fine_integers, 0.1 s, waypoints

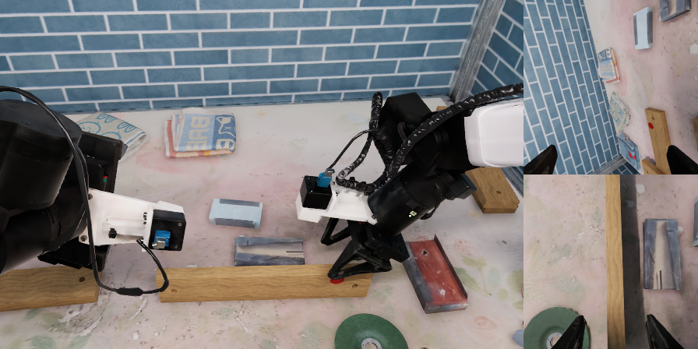R 245 -118 92, -2 57 -82, 100 3 0, 54. L 239 151 217, 83 -22 -51, -48 19 -86, 93. Camera -124 1 561, 75 -4 -66, -3 -100 3
24473,-11753,9215,-18464,-18920,-5757,5355,23882,15050,21737,-13427,18562,-10036,9282

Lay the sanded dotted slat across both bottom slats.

24473,-11753,7715,-18597,-18982,-5806,5362,23917,15010,21612,-13450,18599,-10050,9380
